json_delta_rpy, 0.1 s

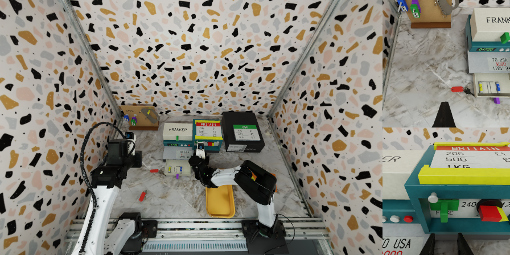R 384 -8 100, 96 -2 -27, -2 -100 -1, 27. L 269 303 249, 70 0 -71, -1 -100 0, 0. Camera -100 59 905, 63 -2 -78, -1 -100 2

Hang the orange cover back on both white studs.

{"right": {"position": {"x": -2.0, "y": -5.6, "z": -1.8}, "rotation": {"roll": -0.9, "pitch": 1.7, "yaw": -0.1}, "grip": 0.36}}
